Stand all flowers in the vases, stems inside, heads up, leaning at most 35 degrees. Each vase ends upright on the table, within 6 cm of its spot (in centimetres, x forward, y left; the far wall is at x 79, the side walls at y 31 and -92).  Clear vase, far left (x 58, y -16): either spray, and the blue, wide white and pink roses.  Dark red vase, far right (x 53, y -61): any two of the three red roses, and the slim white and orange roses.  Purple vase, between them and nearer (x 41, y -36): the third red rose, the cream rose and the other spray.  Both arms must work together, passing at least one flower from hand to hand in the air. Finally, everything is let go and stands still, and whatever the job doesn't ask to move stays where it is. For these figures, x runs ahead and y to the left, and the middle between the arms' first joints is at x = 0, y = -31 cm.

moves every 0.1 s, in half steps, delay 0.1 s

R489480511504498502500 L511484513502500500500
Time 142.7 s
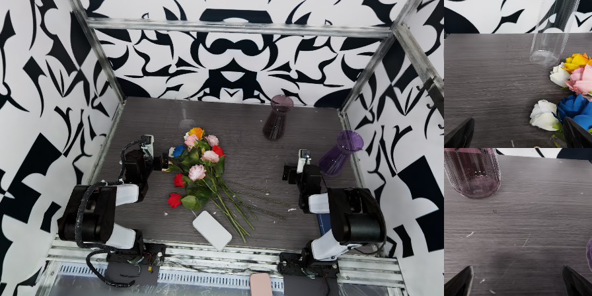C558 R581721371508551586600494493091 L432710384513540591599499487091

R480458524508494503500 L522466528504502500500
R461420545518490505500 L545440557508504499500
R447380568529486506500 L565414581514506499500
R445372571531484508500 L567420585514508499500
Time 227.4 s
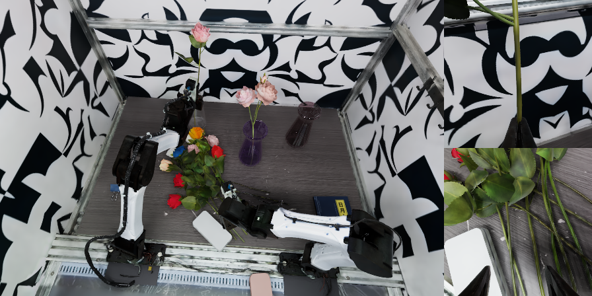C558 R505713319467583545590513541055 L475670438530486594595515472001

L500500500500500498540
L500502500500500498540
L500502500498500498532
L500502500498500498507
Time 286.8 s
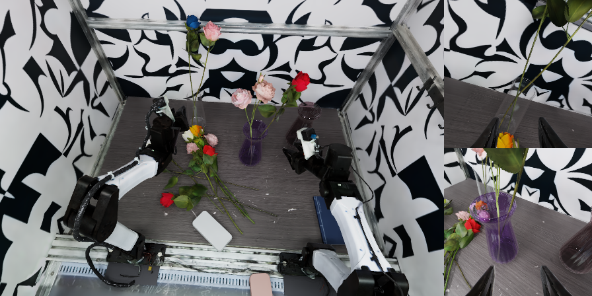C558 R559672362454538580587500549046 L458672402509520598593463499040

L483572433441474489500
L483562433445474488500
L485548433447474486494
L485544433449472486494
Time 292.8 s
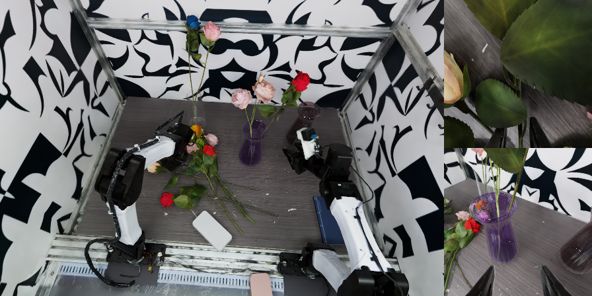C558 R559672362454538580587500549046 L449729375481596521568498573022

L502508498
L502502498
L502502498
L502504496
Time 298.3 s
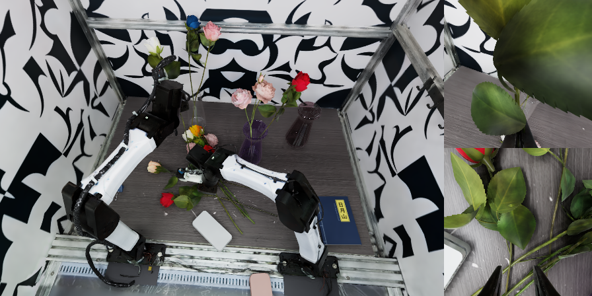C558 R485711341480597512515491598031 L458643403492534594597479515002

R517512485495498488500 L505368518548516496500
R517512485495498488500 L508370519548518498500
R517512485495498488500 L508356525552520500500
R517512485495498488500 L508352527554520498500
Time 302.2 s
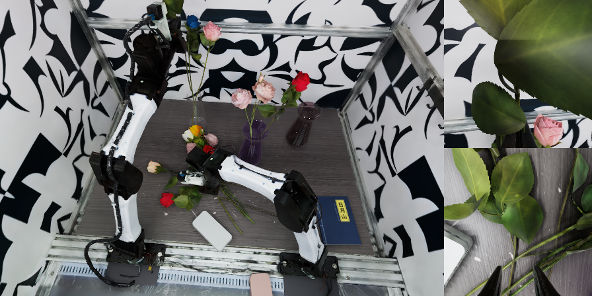C558 R487712339485598510514492599031 L466599432528473592594491468002

L497472486510502497500
L497472486510502497500
L497474488510502497500
L497474488510500497500
L497474488508500497500
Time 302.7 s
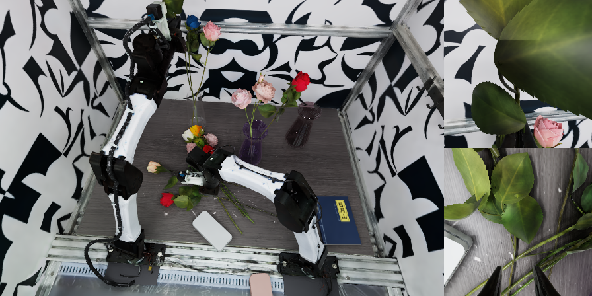C558 R487712339485598510514492599031 L466598432529472592594492468002

L497476488508500497500
L495476488508500497500
L497476488508500497500
L497476488508500497500
L497476488508500497500
R498516498498500498500 L497486490508500497500
R496532498496500494500 L497498492508500497500
R494556498491498489500 L500522498506502498500
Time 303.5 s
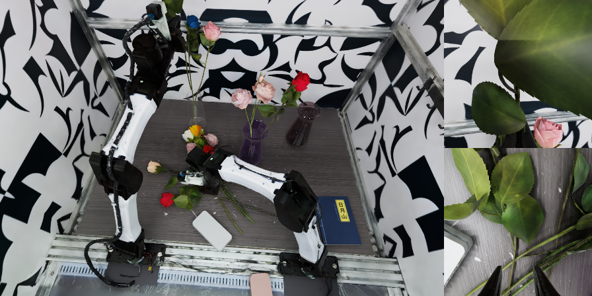C558 R487714339486599509514493599031 L466598432528470591594492468002

R492574501491498487500 L500546500
R496572500491498487500 L500556496
R500566498491500489500 L495548486510502495500
R496538502496500494500 L492506475515502493500
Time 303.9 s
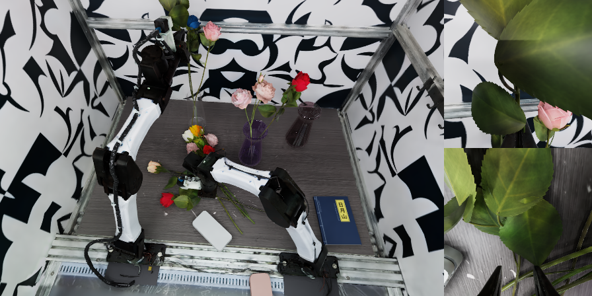C558 R486726339494600503513498599031 L468616437529478593594492468002

R494522502498500498500 L492496471519500492500
R494514502498500498500 L489496469521500492500
R494512502 L492506471517500493500
R498512502 L492522479513502493500
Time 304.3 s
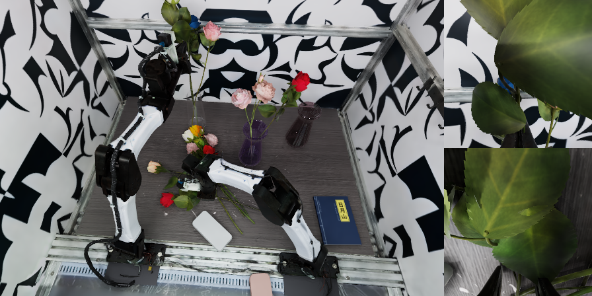C558 R485729339496600502513499599031 L467625436529476593594492468002

R502508500 L493530483513502493500
R502504500 L493530485511502493500
R502504500 L492538499505502492500
R502504500 L493546513497502490500
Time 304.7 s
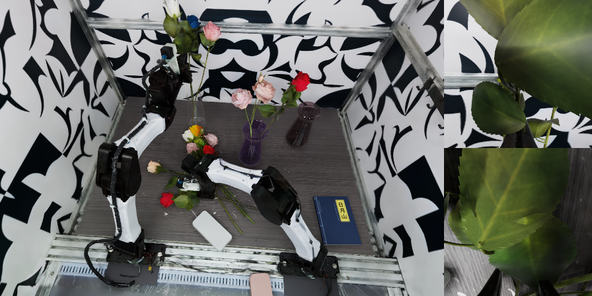C558 R485730339496600502513499599031 L467633436529474592594492468002

R502504500 L495548518495502490500
R502504500 L495570535483504491500
R502504500 L495576543475504492500
R502504500 L494570545473504492500
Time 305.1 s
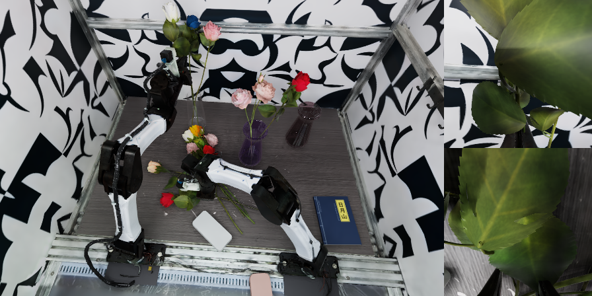C558 R485730339496600502513499599031 L466641440528477593594487468002

R504504500 L497546532479504494500
R504504500 L500532524483504493500
R502504500 L501526518487504493500
R504504500 L501528518487504493500
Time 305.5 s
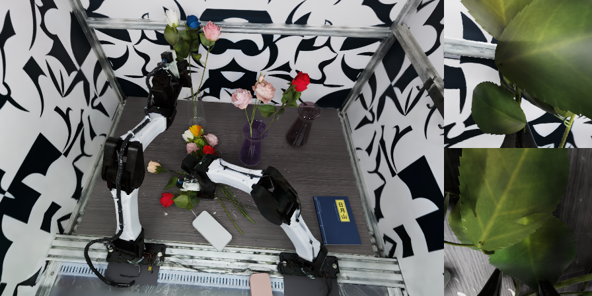C558 R485730339496600502513499599031 L465647444529485595594483469002

R504504500 L499530518488504495500
R502504500 L499528516490504495500
R504504500 L499520514492502495500
R504504500 L501518510494502496500
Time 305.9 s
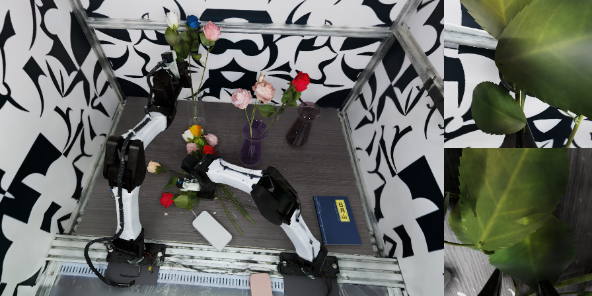C558 R485730339496600502513499599031 L464651446529489595593480469002

R502504500 L503518508494502496500
R504504500 L500520506496502496500
R504504500 L500516506
R504504500 L500512504
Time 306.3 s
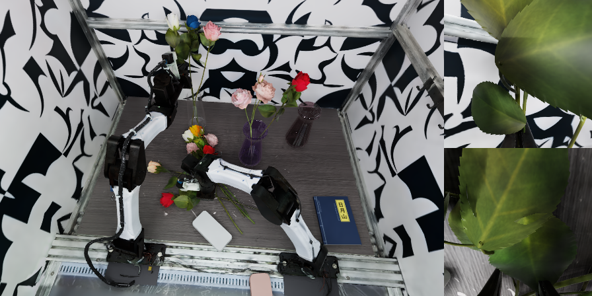C558 R485730339496600502513499599031 L464653447529491595593480469002

R504504500 L500510504
R504504500 L500508502
R504504498 L500508502
R502504498 L500508502
R502504498 L500508502
R504504498 L500508502
R502504500 L500506502
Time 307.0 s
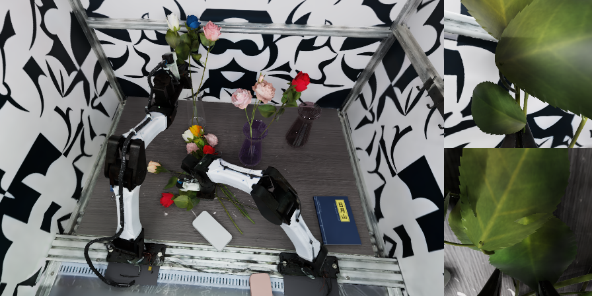C558 R485730339496600502513499599031 L464653447529491595593479469002

R502504500 L500506502
R502504498
R502504498
R502504498
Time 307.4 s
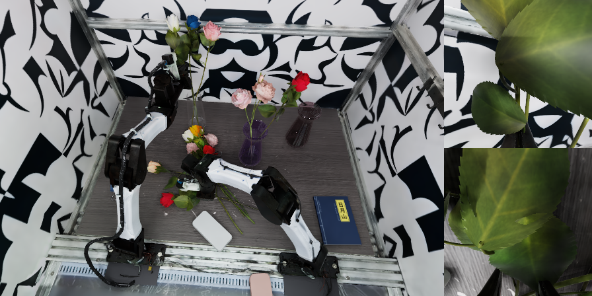C558 R485730339496600502513499599031 L464654447530491595592478469002

R502504500
R502504500
R502504500
R502504498
R502504498
R502504498
R502504498
R502504498
R502504498
R502504500
R502504500
R502504498
R502504498
R502504498500500500469 L500502500500500500540
R502504498500500500469 L500500500500500500540
R504504500500500498489 L500502500498500500532
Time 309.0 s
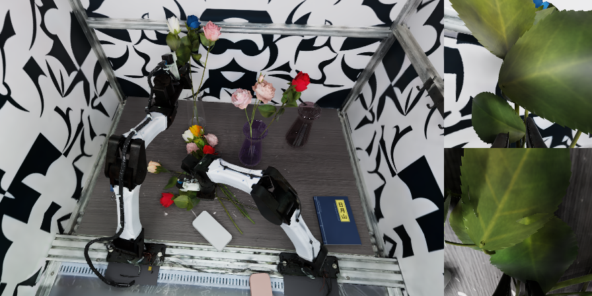C558 R485730339496600501512499599003 L464653447530490595592478469041

R504504500 L500504500498500500507
R504504500 L500504500
R504504500 L500504500
R504504502 L500504500
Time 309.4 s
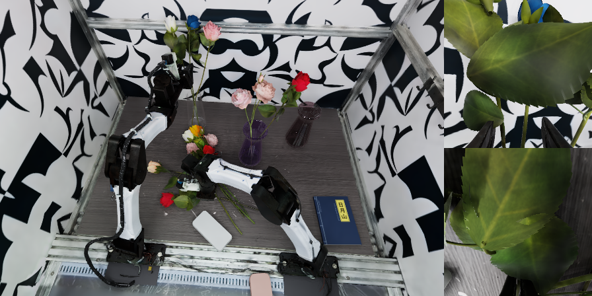C558 R485730339496600501512499599003 L464653447530490595592478469046

R504504502 L500504500
R511500489500498500498 L494500480
R518496476500496502498 L489498459
R531494461500494502498 L478492431
R538492447500492502498 L471458410
R532490447500490502498 L471418408514500497500
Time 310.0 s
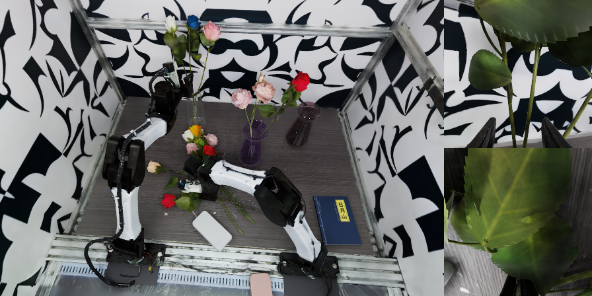C558 R488730336494600502511499599003 L463664441530500595593477471046

R530488443500490504498 L466408406516502499500
R530486443500488504498 L465428409512504503500
R532484443500488504498 L465458409504506506500
R528478446502488506498 L461478413497508512500
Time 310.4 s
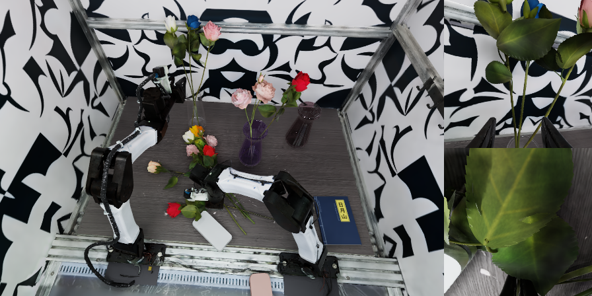C558 R494730328495600501506499600003 L457655427531496595592477469046

R526472448503488508498 L461490413493510517500
R526468448503490510498 L463498413489510519500
R519452458503492512498 L463510411486512521500
R511436467503494516498 L465520413484514523500
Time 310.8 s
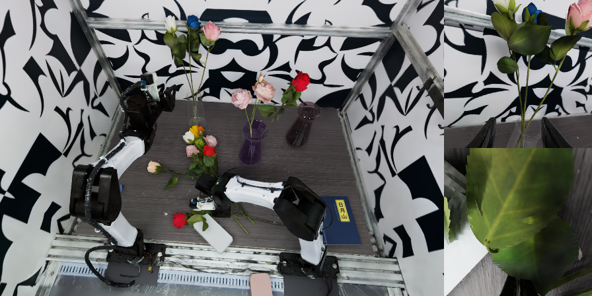C558 R500729320495600500502500600003 L449654415534501594593482467046

R506426473503494518498 L465528413482516524500
R506416477503496518498 L465532413480516524500
R508410479501496518498 L467536410478516524500
R509406481501496516498 L469536410478516524500
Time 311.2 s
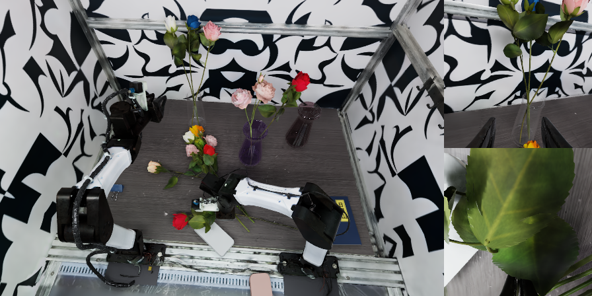C558 R501719318487599503500497600003 L441656404537511592592488464046

R515402487503498518498 L469540408476518524500
R518398495506502520498 L468544406476518524500
R520394498508504521498 L470550406474518522500
R533396505510508521498 L474552406474518520500
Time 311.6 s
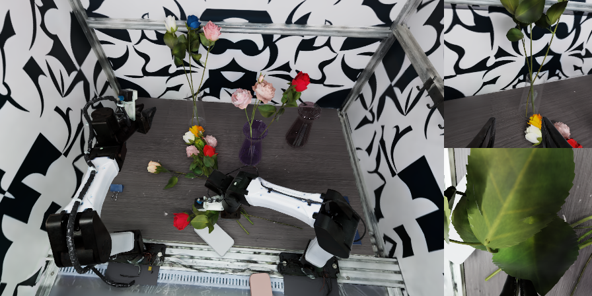C558 R504706317481598505500495600003 L432659391540524589592495460046

R545398510512510521498 L477550410474520520500
R555402512514512521498 L479550409474520520500
R541428505511508515498 L492542430479518514500
R544438502511508515498 L501532440483516511500
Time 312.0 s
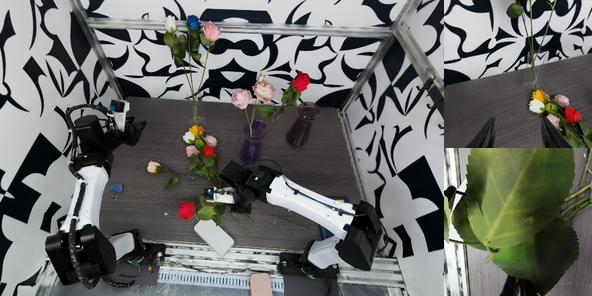C558 R511694319474596512507489599003 L426664382541535585590498457046

R552442504511510513498 L504520448487516509500
R565434509515514515498 L496516446489512509500
R555440506513512513498 L498506454493510509500
R552442504513510513498 L507498465496510506500
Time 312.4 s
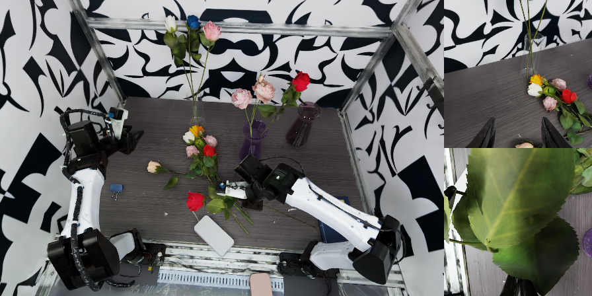C558 R519686321469593520514484598003 L424668376542541581589498455046

R557444508513510513498 L514494475498510504500
R567436511515514515498 L513492481498508502500
R550440504515510515498 L511488483500506500500
R548438502515508515498 L509486485
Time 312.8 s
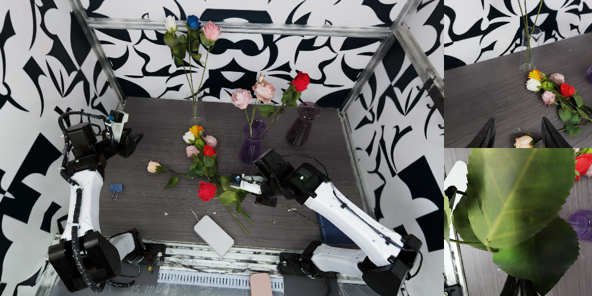C558 R529679324467590528523479595003 L425668375543543580588499453046

R549434506515508517498 L509486485
R557422512518510519498 L509486487
R543426507520506519498 L509486487
R538424503520504519498 L509486487
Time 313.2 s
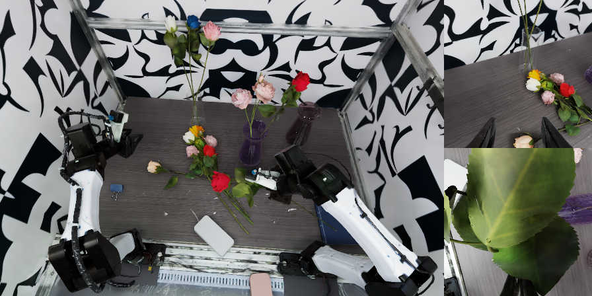C558 R538673326466587535531475592003 L425668375543543580588499453046

R542426503520506519498 L509486487
R553416508522508520498 L509486487
R538426503521504516498 L509486487
R536426499521502516498 L505488492
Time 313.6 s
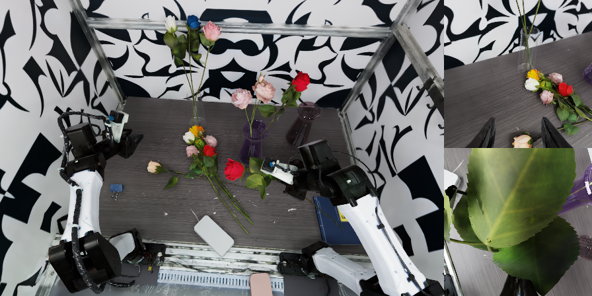C558 R548664329465583544540471587003 L425667374544542579588499452046

R536426499521502516498 L504494496
R551418506524506518498
R534428499521502516498
R526426502523498516498
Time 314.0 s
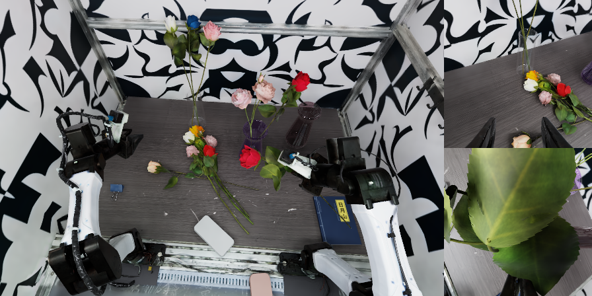C558 R557656331464578552549468581003 L426667373545542579587499451046

R525424506524498518498
R535414515526504520498
R526410528530504522498
R513410535530500522498
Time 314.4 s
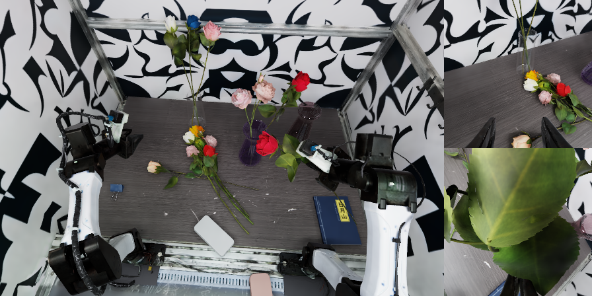C558 R565646334463569562556464574002 L426666373545542579587499451046

R506412546530500524499
R502406556534502523499
R503402562536506523499
R501398566538508525499
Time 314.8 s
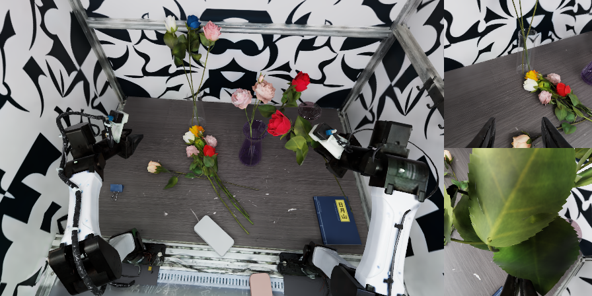C558 R568639343459562567562465570002 L426666373545542579587499451046

R498406548536508519499
R500406552536508519499
R502402556536510521499
R505392566540512523499
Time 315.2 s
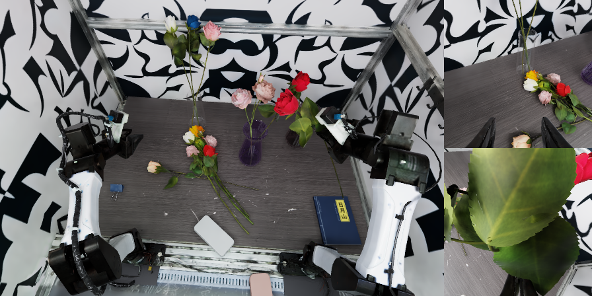C558 R569631351458551575569464563002 L426666373545542579587499451046

R502404552536508519499
R502398552538508519499
R504390554540510519499
R505380562542510521499
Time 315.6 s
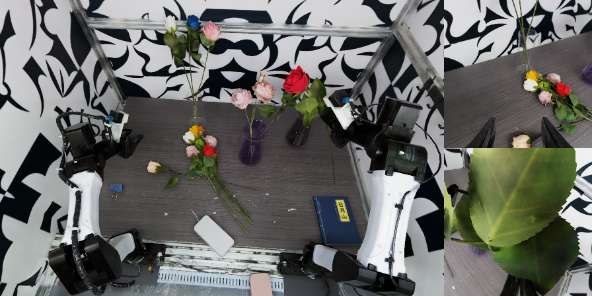C558 R572624361460541582576465555002 L426666373545542579587499451046

R502394546537508517499
R502392546537510517499
R504386546539512517499
R506374556544514519499
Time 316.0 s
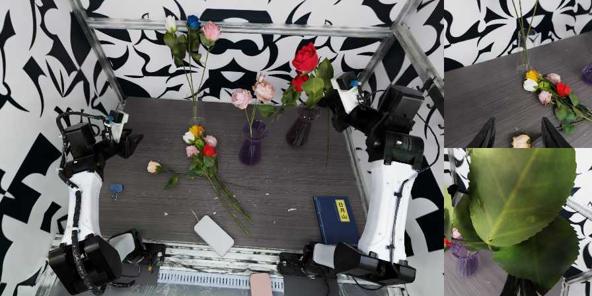C558 R573617370460530587582468548002 L426666373545542579587499451046

R507388544539512515499
R509388543539514515499
R509382543541516517499
R510368549546516518499
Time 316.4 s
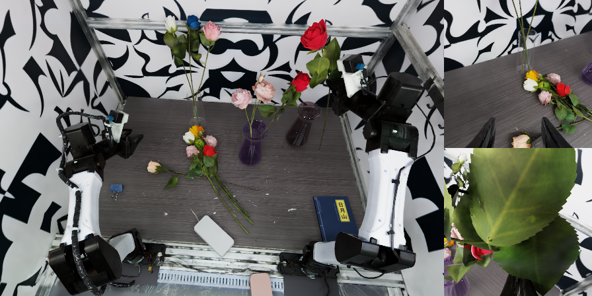C558 R574610380464519591587470540002 L426666373545542579587499451046

R509382535541514515499
R515384537539514515499
R519382537539514517499
R519378541541514517499
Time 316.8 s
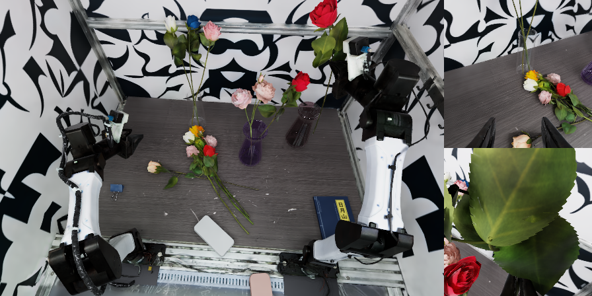C558 R577602390469508595591473532002 L426666373545542579587499451046

R512396523537512513499
R515414517533510509499
R517420509531506508499
R521420508531506506499
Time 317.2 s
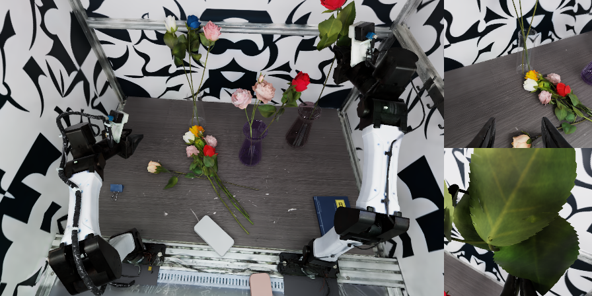C558 R579598397472501596593476527002 L426666373545542579587499451046

R521426506529506506499
R516430501526506504499
R515432493526504502499
R513432489526504502499
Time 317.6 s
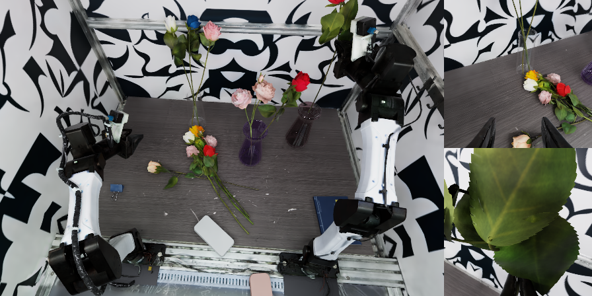C558 R581598402473499596594478526002 L426666373545542579587499451046

R515436487526504500499
R513440487524502500499
R511444489524502500499
R509446487522502500499
